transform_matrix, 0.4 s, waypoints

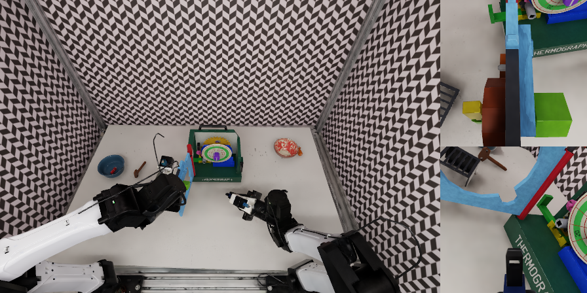R 266 -97 134, 55 80 -23, 78 -39 49, 10. L 230 95 251, 70 -13 -70, -17 -99 1, 8. Camera -109 -52 870, 64 0 -77, 0 -100 0
right matrix: -0.306 0.779 0.548 0.266 0.451 -0.389 0.804 -0.097 0.839 0.492 -0.232 0.134; gripper: 0.010
left matrix: 0.690 -0.169 0.704 0.230 -0.112 -0.986 -0.126 0.095 0.715 0.009 -0.699 0.251; gripper: 0.008

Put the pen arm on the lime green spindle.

right matrix: -0.675 0.653 0.344 0.288 0.286 -0.198 0.937 -0.039 0.680 0.731 -0.053 0.174; gripper: 0.000
left matrix: 0.691 -0.170 0.703 0.230 -0.112 -0.985 -0.128 0.095 0.714 0.010 -0.700 0.251; gripper: 0.000
